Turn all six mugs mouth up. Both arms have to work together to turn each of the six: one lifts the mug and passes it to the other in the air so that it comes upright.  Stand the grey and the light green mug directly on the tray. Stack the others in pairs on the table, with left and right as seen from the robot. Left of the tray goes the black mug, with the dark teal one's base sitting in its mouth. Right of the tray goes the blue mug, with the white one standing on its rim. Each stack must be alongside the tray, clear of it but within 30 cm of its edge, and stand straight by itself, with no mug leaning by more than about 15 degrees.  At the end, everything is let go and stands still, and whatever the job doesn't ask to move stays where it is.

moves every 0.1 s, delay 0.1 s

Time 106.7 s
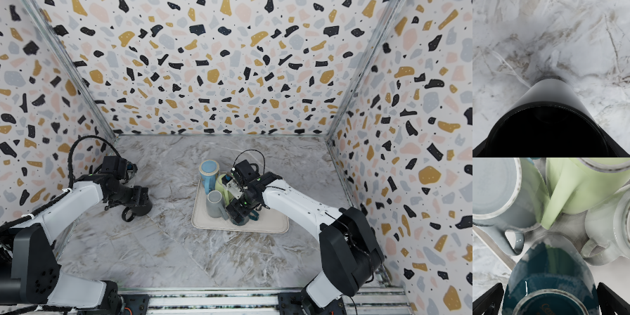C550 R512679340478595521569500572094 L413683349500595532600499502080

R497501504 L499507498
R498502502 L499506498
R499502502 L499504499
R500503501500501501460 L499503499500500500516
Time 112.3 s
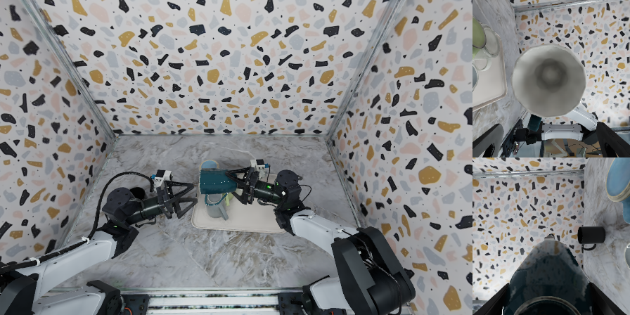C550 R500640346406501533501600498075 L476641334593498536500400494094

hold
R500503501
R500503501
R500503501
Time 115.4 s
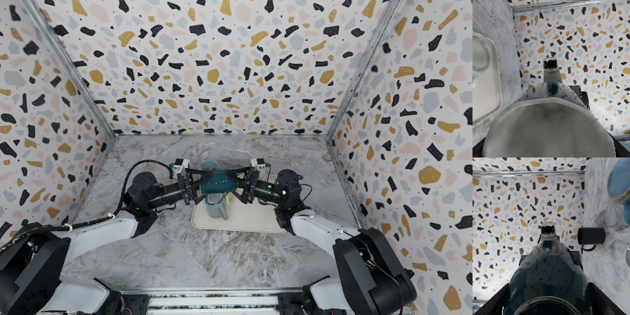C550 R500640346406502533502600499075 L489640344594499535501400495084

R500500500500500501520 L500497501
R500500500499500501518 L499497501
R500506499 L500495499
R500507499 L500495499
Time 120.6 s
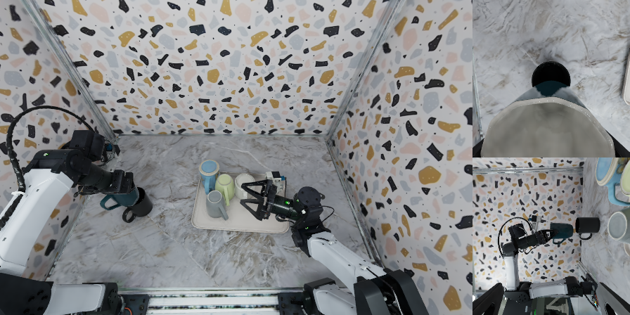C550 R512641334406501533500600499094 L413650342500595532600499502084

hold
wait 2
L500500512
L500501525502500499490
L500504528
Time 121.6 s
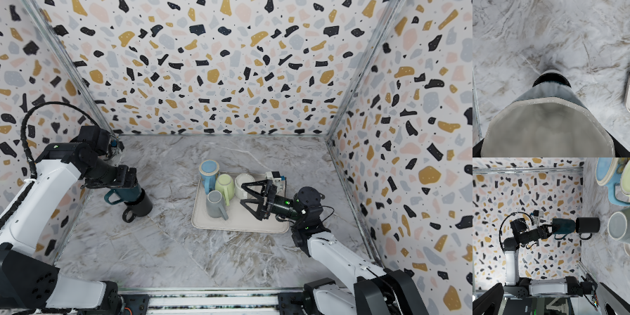C550 R512641334406501533500600499094 L412652348500595531600499502084

L500513507
L500520505
L500525503499500499490
L500523504
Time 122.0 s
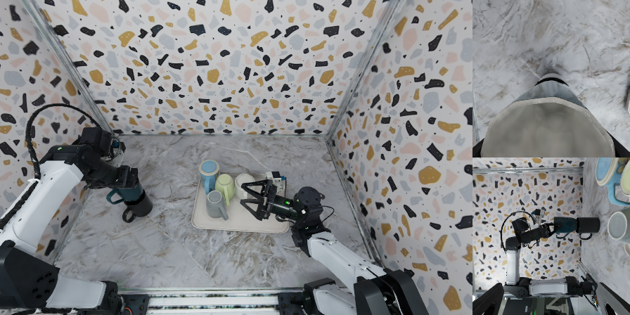C550 R512641334406501533500600499094 L412655349500595532600499502084

L500521505
L501515505
L501509505
L500504504
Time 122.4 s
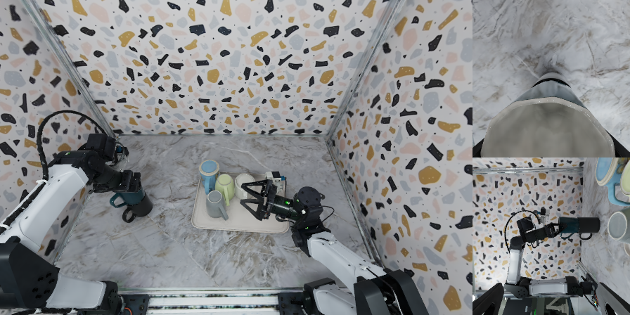C550 R512641334406501533500600499094 L412660349500595531600500502084

L500504504
L500504503
L500504503
L501503503
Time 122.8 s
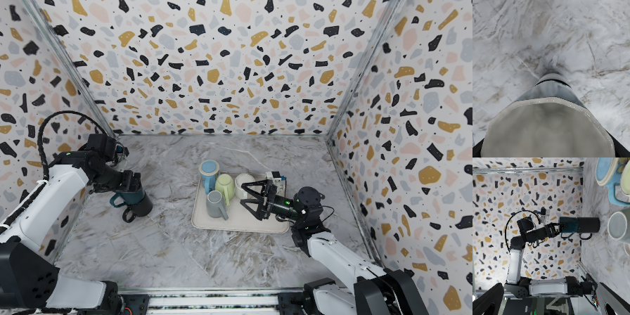C550 R512641334406501533500600499094 L412661350499595531600500502084

L501501503
L501501503501500499514
L501501502500500499512
L501501501500500500511
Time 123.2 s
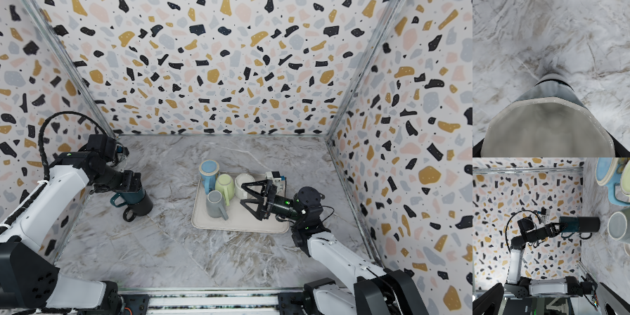C550 R512641334406501533500600499094 L412661351500594533600500502089

L500503495
L500504492496500500500
L500504492495500500500
L500495492496500500500
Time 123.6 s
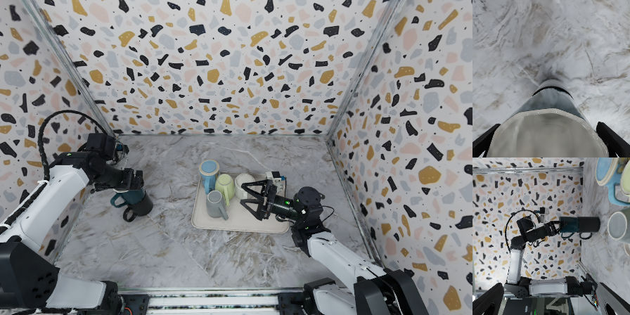C550 R512641334406501533500600499094 L413660352500593536600499502094

L500485493496500500500
L501467497
L503453502
L517451508
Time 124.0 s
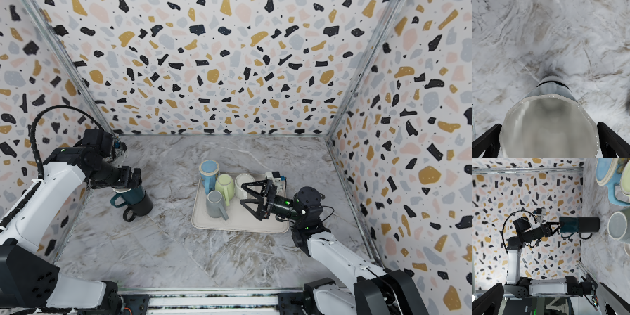C550 R512641334406501533500600499094 L412653352500594535600499502094

L529456511496501499500
L539478512494501500500
L539497511493499500500
L536509510493497501500
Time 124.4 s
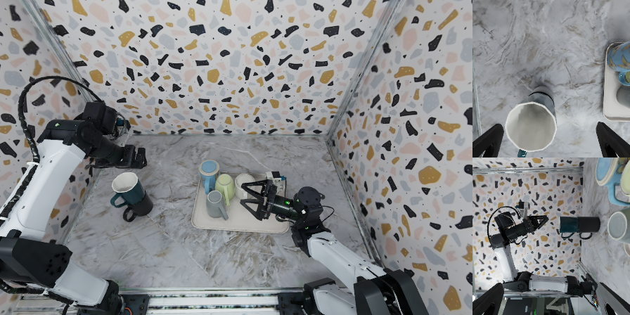C550 R512641334406501533500600499094 L422638359504592538600497498094

L523509508495496502500
L522509511499495502500
L525510513501494502500
L531512519502495503500
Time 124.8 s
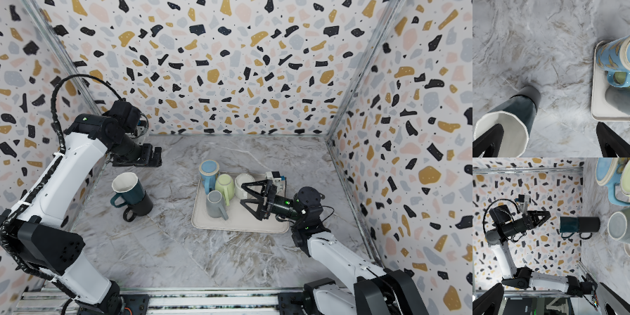C550 R512641334406501533500600499094 L432641361504594533600497498094

L527511519502496502500
L526512521504495502500
L527512520505494502500
L533513523506493502500
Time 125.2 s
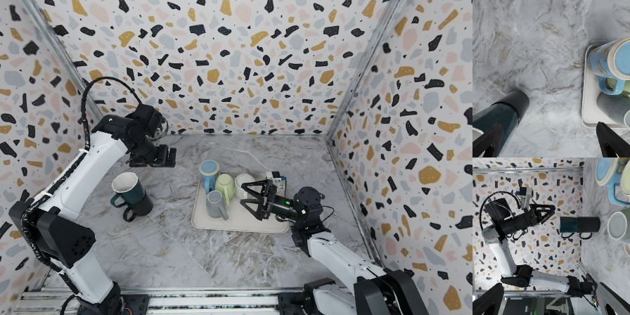C550 R512641334406501533500600499094 L441645364503595532600498499094

L528512520505495502500
L527513521506494502500
L527513521508493502500
L533515523509492502500
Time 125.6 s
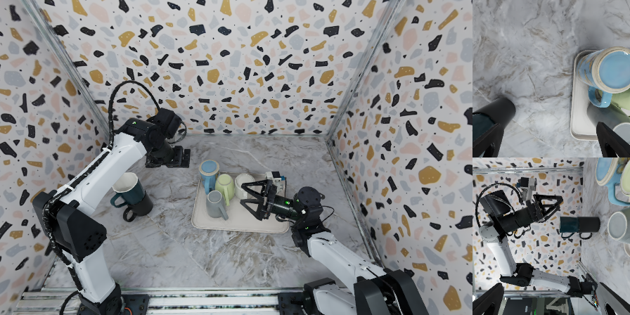C550 R512641334406501533500600499094 L452651368500593535600499502094

L528512519507494502500
L529513520507493502500
L528512522509491502500
L531512524510490501500
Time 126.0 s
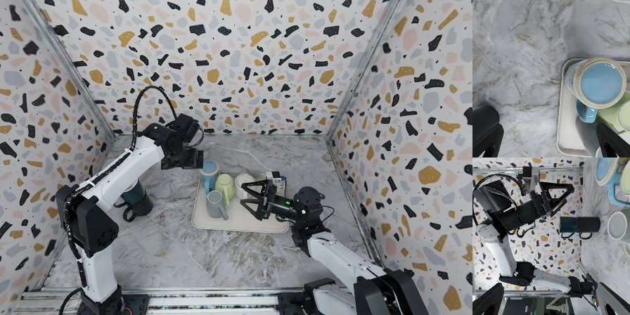C550 R512641334406501533500600499094 L461655371499592539600500504094

L527512520509492501500
L524509518508493501500
L519505518508492501500
L518502518508493501500
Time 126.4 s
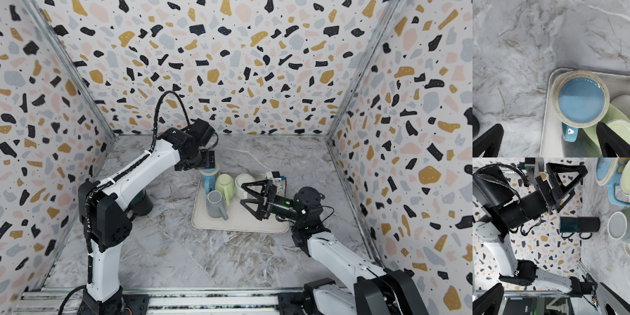C550 R512641334406501533500600499094 L470660375496590544600500509094

L516504515506493501500
L513505512505494501500
L510505510504495502500
L508505508504496502500
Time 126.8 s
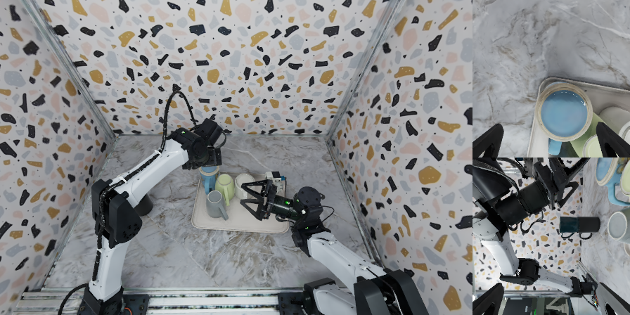C550 R512641334406501533500600499094 L476661380495588548599497515094

L508504508504496502500
L509505508504496502500
L510505509504496502500
L507505507503497502500
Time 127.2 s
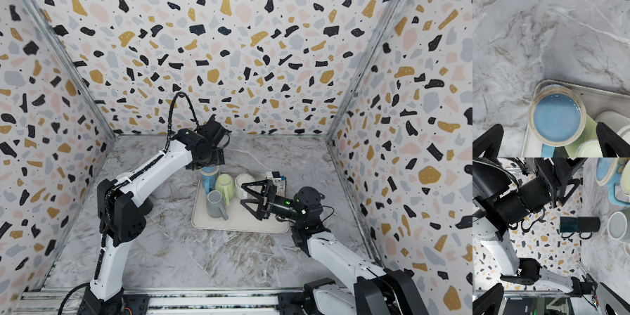C550 R512641334406501533500600499094 L478661381495587550599497516094

L504504505502497503500
L501503504502498503500
L500502504502498503500
L499504502501498503500
